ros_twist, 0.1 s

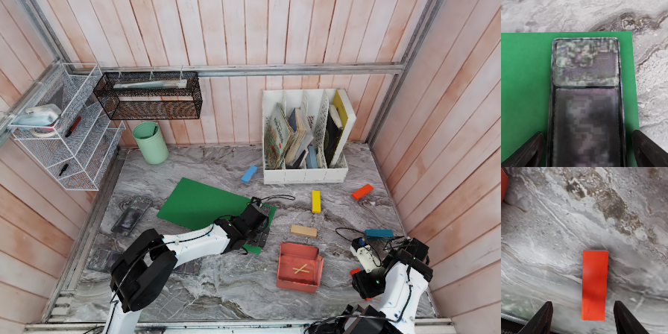R 126 -391 55, 22 9 -97, 24 -97 -3, 56. L 347 -77 20, 51 -25 -82, -45 -89 -1, 85. Camera -77 -55 889, 63 -4 -78, -9 -100 -2

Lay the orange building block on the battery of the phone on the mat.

right_twist: {linear: {x: 0.002, y: -0.009, z: -0.030}, angular: {x: -0.04, y: 0.01, z: -0.02}}
right_gripper: {position: 0.056}
left_twist: {linear: {x: 0.000, y: 0.000, z: 0.000}, angular: {x: 0.00, y: 0.00, z: 0.00}}
left_gripper: {position: 0.084}
